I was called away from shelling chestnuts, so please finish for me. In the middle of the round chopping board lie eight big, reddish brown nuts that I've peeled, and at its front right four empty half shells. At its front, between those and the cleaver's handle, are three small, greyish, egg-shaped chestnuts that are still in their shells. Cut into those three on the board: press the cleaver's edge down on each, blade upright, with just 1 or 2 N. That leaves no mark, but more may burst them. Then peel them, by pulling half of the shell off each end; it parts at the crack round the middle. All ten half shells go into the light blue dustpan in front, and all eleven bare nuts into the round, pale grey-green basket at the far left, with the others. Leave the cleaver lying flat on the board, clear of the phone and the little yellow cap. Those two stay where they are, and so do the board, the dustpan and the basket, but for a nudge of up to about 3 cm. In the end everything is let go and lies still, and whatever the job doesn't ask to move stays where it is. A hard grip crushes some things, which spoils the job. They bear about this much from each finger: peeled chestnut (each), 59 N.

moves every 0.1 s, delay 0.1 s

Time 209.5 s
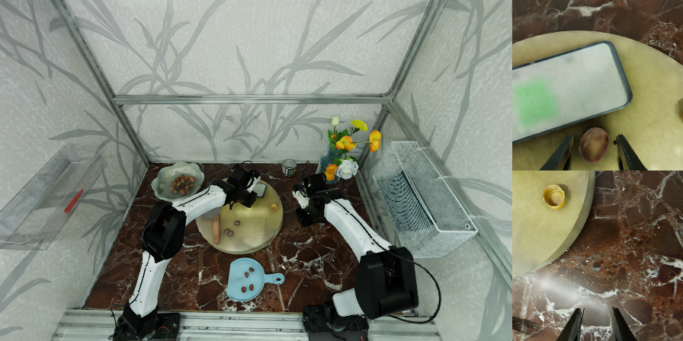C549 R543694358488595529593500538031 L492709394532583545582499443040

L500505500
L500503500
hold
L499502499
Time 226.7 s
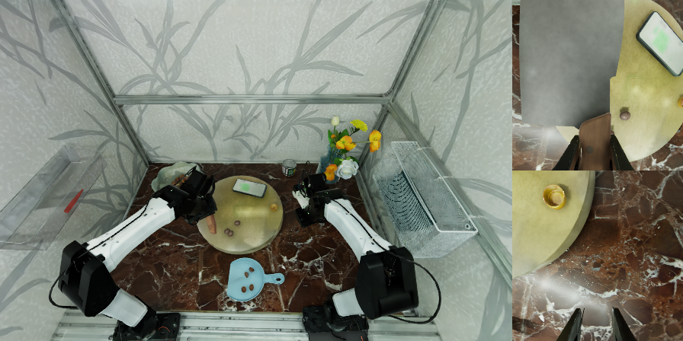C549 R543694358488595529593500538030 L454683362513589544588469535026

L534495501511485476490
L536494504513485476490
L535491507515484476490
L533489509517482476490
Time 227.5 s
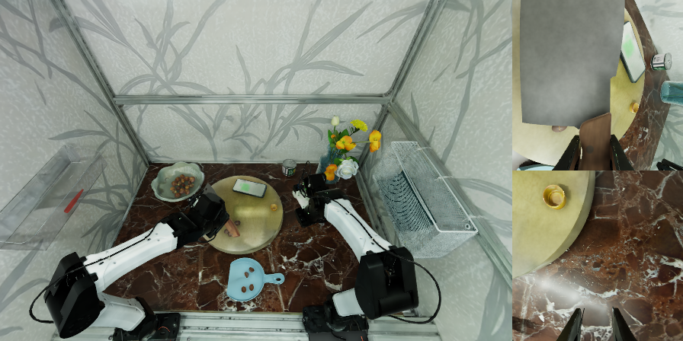C549 R543694358488595529593500538030 L469686357526573563562438547026

L528481511523481477490
L527482511524480477490
L526485511524480478490
L526489510523480480490
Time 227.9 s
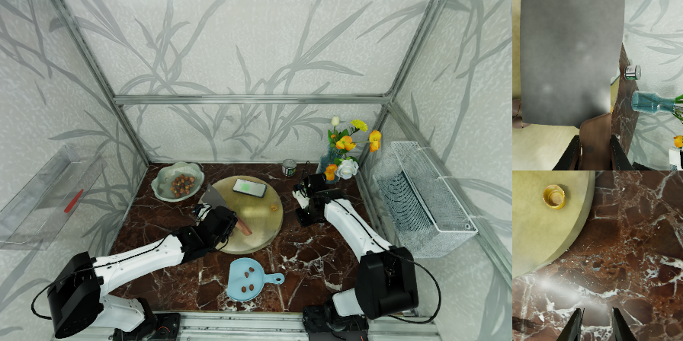C549 R543694358488595529593500538030 L478684357526554580541419541026

L524492508523480481490
L522491506524480481490
L520489504524480481490
L519489502525480482490
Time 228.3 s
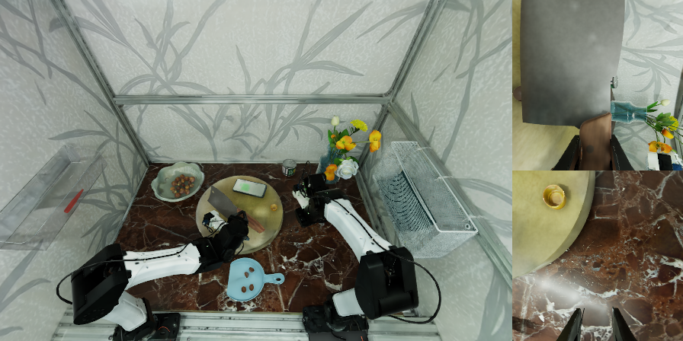C549 R543694358488595529593500538030 L487685358519535592525408530026

L517488500525480482490
L516488499525480483490
L516485498525480484490
L510487499520485486490
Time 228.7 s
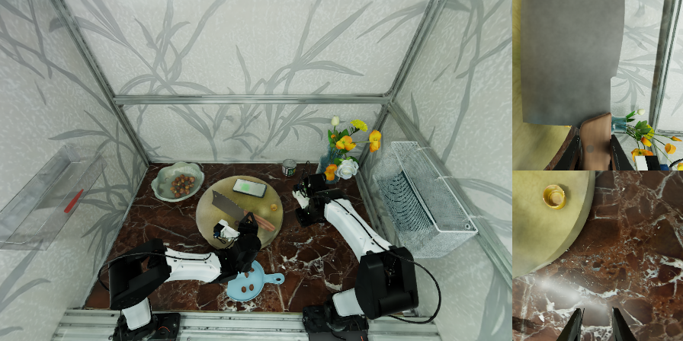C549 R543694358488595529593500538030 L493687358506513599513402512026

L503491498513490488490
L497497498508495492490
L499500498504498495490
L502509498
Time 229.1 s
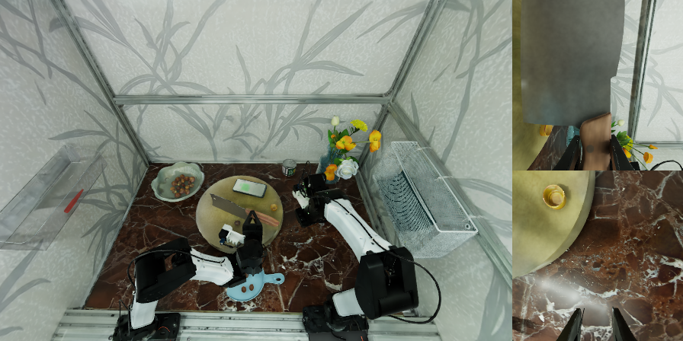C549 R543694358488595529593500538030 L494683358498502600502400502026

L504514497
L505518497501502502490
L506521497500503503490
L506521497500503503490
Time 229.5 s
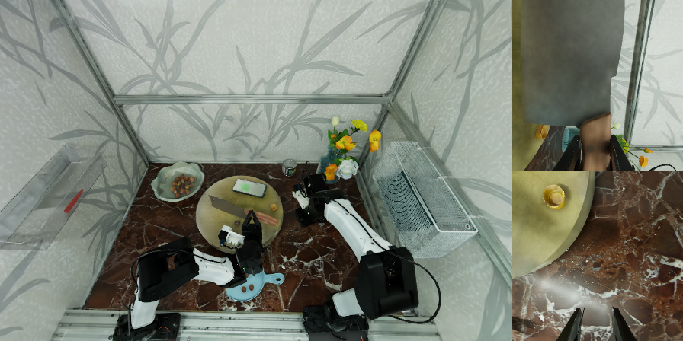C549 R543694358488595529593500538030 L493685358496501600500400501026

L506517498500503503490
L505513497500503502490
L506512497500504503490
L506511497500504503490
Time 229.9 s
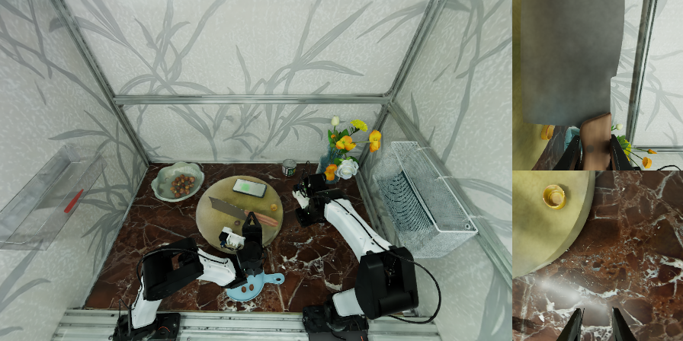C549 R543694358488595529593500538030 L493686358495501600500400501026

L506511497500504503490
L506511497500504503490
L505511497500503503490
L505508497500503502490
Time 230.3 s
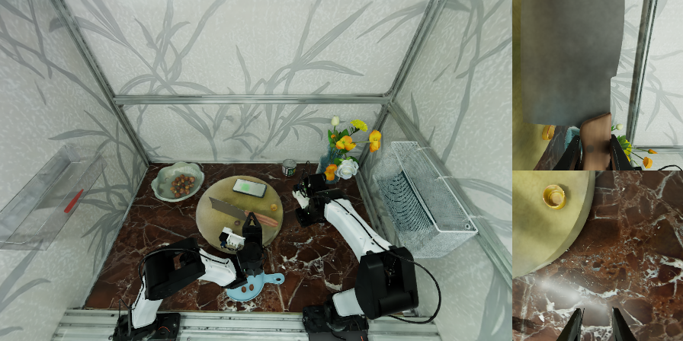C549 R543694358488595529593500538030 L493687358495501600501400501026

L504504497500503502490
L502501498
hold
hold
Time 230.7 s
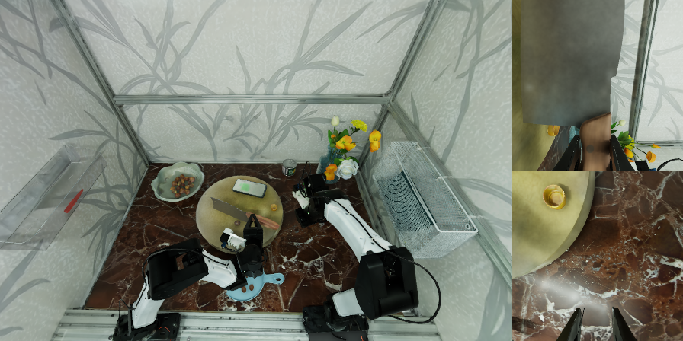C549 R543694358488595529593500538030 L494689357498501600503400501026

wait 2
L498502499
L498505498
L498508497
L498510496
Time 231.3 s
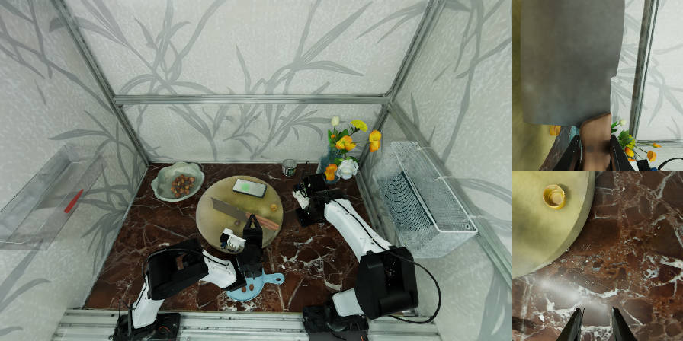C549 R543694358488595529593500538030 L494689357499501600503400501026

L499509497
L499507498
L499503499
L499502499
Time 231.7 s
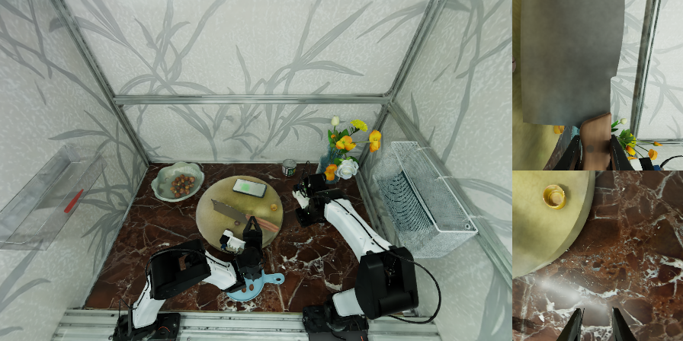C549 R543694358488595529593500538030 L494691356499501600503400501026

L498503499
L499503499
L498505500
L498507500
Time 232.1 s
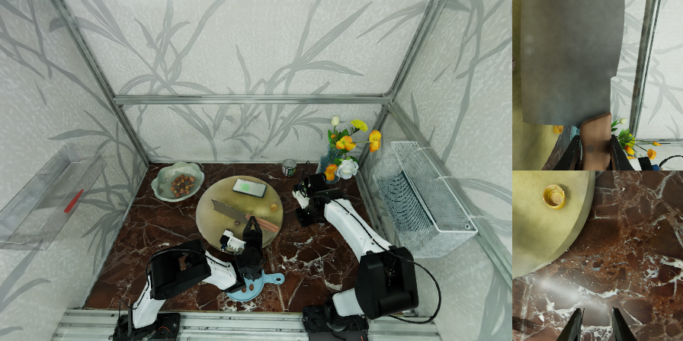C549 R543694358488595529593500538030 L494691356499501600502400501026

L499508500
L499508500
L499507500
L499507500
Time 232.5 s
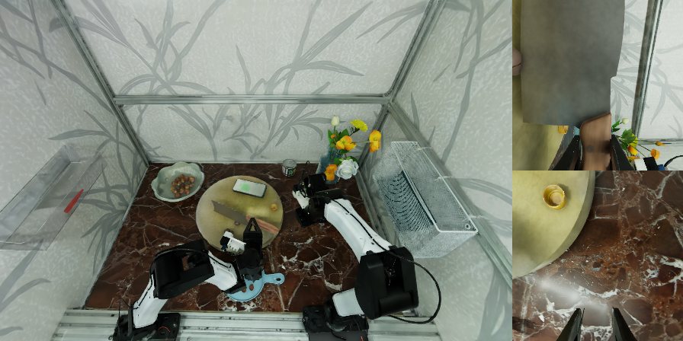C549 R543694358488595529593500538030 L494693356499501600503400501026

L499507500
L499507500
L499507500
L499507500
